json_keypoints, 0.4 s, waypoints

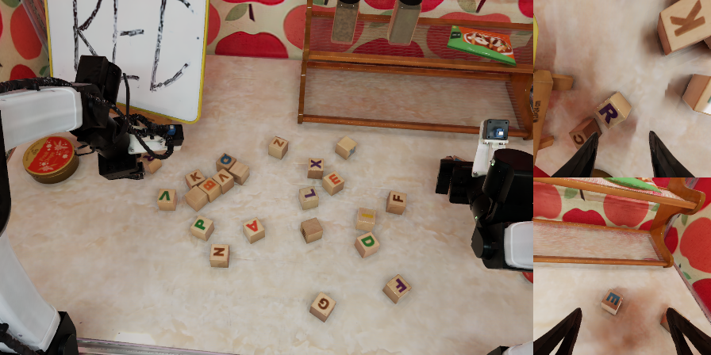R 390 -340 88, 90 -18 -39, -13 -98 16, 95. L 380 282 49, 33 -10 -94, -93 -24 -29, 52. Camera -119 4 712, 58 4 -81, 7 -100 1
{"right": {"points": [281.8, -318.5, 135.5, 397.2, -283.7, 79.1, 382.7, -396.2, 97.3]}, "left": {"points": [340.7, 294.2, 161.9, 346.6, 273.1, 38.5, 412.9, 290.4, 59.6]}}

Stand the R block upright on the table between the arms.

{"right": {"points": [281.8, -318.5, 135.6, 397.2, -283.8, 79.3, 382.8, -396.2, 97.4]}, "left": {"points": [376.2, 282.7, 180.7, 367.0, 280.2, 55.8, 436.5, 270.9, 71.6]}}
